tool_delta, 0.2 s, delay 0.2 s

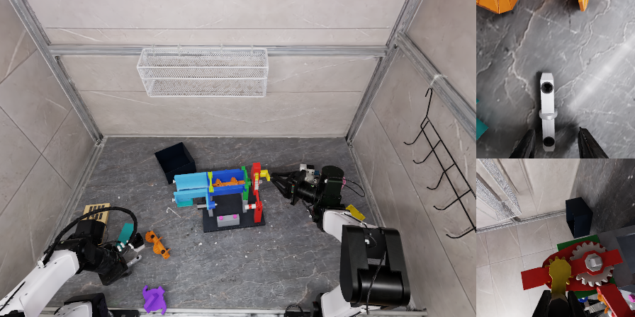R 119 685 497, -79 17 58, 2 97 -25, 15. L -358 853 269, 22 96 15, 63 -2 -77, 40. Camera 873, 0 76 65, 100 0 0

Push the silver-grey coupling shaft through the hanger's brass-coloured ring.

R500500500500500500497 L501495501503500500500
